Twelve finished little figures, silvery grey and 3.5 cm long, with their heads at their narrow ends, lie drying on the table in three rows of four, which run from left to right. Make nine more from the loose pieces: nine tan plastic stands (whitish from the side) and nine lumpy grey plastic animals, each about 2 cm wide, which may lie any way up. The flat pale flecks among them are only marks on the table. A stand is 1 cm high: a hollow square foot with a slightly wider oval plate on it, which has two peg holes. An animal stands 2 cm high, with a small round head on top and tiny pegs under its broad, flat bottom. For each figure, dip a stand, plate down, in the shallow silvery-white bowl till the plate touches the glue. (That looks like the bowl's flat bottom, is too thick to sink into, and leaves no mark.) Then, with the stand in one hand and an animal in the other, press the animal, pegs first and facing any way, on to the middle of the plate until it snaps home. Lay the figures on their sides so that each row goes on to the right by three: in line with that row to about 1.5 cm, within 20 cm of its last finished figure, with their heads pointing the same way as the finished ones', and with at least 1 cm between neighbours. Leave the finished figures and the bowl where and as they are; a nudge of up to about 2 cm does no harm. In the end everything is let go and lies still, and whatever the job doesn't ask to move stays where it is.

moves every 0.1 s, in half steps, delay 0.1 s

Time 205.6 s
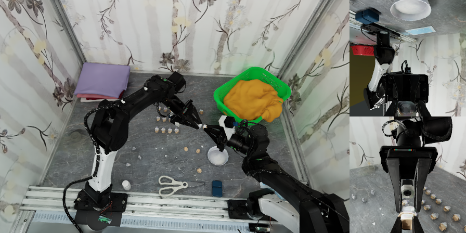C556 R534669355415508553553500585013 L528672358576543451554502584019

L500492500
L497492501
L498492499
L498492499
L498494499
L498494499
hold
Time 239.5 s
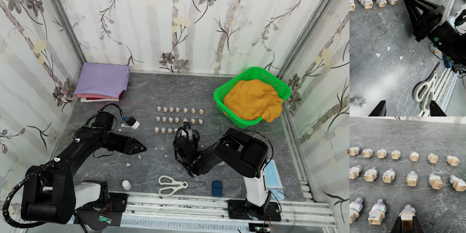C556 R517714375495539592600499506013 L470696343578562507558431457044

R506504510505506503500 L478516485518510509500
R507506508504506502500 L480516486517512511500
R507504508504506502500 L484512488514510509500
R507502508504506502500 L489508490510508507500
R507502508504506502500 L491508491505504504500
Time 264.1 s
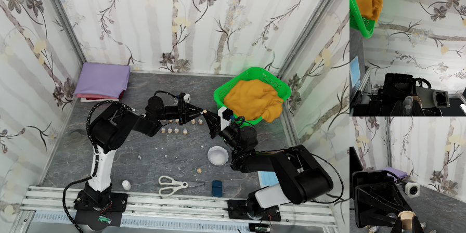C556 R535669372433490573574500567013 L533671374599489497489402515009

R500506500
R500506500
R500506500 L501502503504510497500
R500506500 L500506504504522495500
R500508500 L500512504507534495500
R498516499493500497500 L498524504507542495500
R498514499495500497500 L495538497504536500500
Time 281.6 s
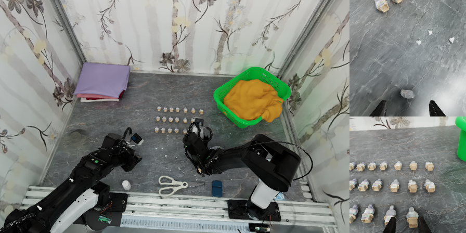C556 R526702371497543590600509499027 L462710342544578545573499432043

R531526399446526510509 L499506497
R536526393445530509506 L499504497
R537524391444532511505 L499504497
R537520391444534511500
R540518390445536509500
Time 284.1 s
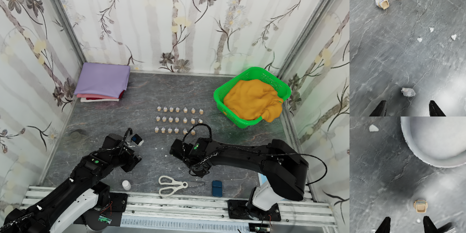C556 R528711330512596524574508434038 L462711341543578545573500432043

R529500481491504487500
R523500484492502489500
R517500488495500493500
R511500492496500494500
R506500496
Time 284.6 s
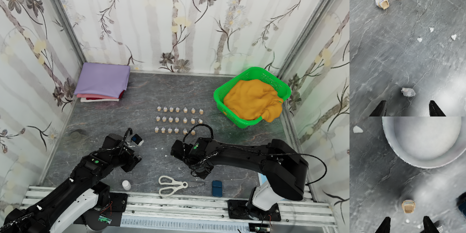C556 R532711328517597519573501432038 L462711341543578545573500432043

hold
hold
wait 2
R497510501 L507508508
R496520503 L512516512501502498500
R496520503 L513512515
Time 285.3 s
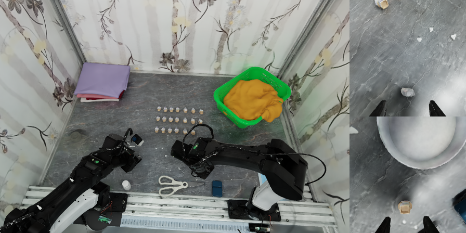C556 R532711328518597518573499432038 L462711341543579544573499431043

R496524503 L511510519
R497526501 L512504521509500495500
R501530498 L512504521509500495500
R503528499501498503500 L511504519507500495500
R503526499 L511502519509500495500
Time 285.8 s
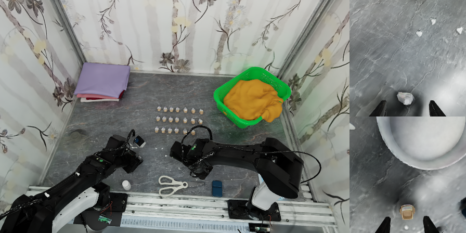C556 R532714328519597518573499432038 L463716342542580542572498431043

R500524500 L510504516508500497500
R497524501 L508506515506500496500
R498520499 L506500516506498496500
R501516498 L502496514506498496500
R503512499 L502496510
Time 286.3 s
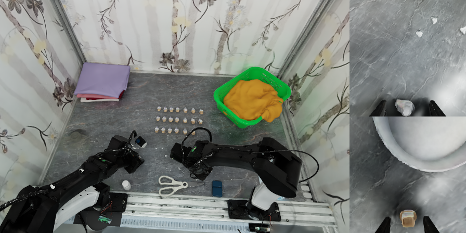C556 R532717328518597519573500432038 L464719342543580542572498430043

R504510497 L501496507
R504510497 L501496507
R504508497 L501496507
R500504500 L501496507
L501496507
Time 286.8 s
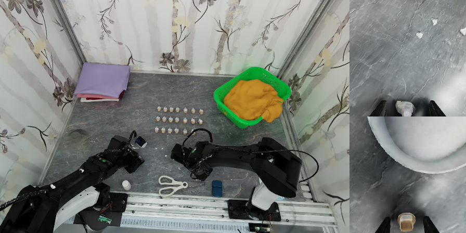C556 R532718328517597519573500432038 L464719343543579543572498430043

L500496504
hold
hold
R503500499500500500495 L502498501502500501495
R503500499500500500495 L502498501502500501495
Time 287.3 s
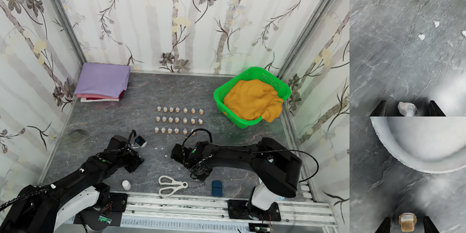C556 R532718328517597519574501432038 L464719343543579543572498431043

R501500498500500500490 L502498501502500501490
R500498500500500500490 L500498500500500500490
R497498501500500500490 L500498500502500501490
R497498501500500500490 L500500500500500500490
R497498501500500500490 L500500500500500500490
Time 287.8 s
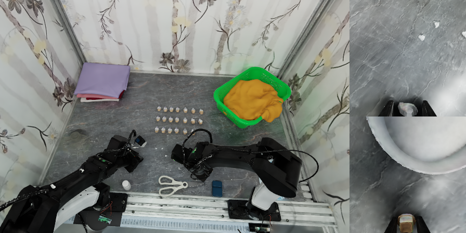C556 R532719328517597519574500433023 L464719343544579544572499431028

R499498502500500500490 L500502500500500500490
R499498502500500500491 L500500500500500500490
R497498501500500500495 L500502500500500500490
R497498501500500500495 L500502500500500500495
R497498501500500500495 L500502500500500500495
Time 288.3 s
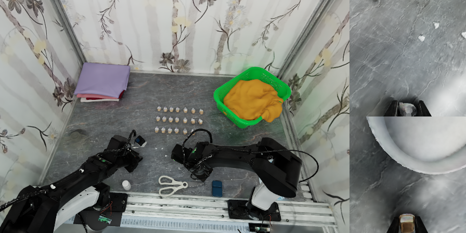C556 R532719328517597519574500433019 L464718344544578544572499431020

R499498502500500500505 L498502499500500500495
L498502499499500502505
R500502500500500500505
hold
hold
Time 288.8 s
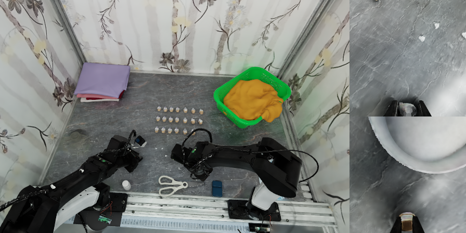C556 R532718328517597519574500433013 L464718344544578544572499431020

R500500500500500500505
hold
hold
R499488502 L500490500496498498500
R501474503500496500500 L502480501495496496500
R506444505499484502500 L508462502488492488500
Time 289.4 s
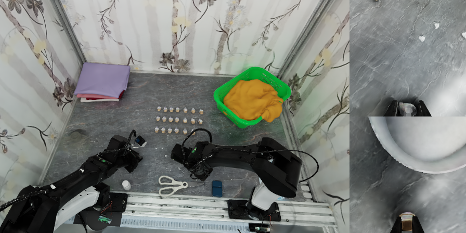C556 R532718328517597519574500433013 L464718344543579544572499431020

R512416508497472501500 L515442505481486480500
R525412517497460501500 L526430510472482471500
R533424523497450501500 L530430508466480466500
R550458529496444498500 L534444503457480464500
R554480531495440496500 L537456498454480462500
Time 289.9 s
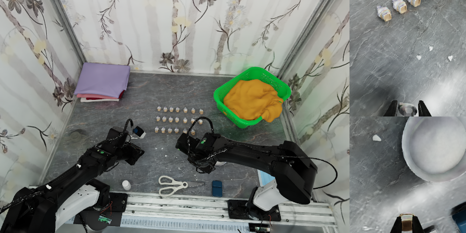C556 R534706333511597521584502446013 L467708347548578540578483439020

R554494531497436496500 L545462499453480464500
R545498531498434499500 L552464503454478462500
R534494532501432503500 L556464507453478464500
R524492534505432504500 L557464510453478464500
R520494532506432505500 L560460514455480465500
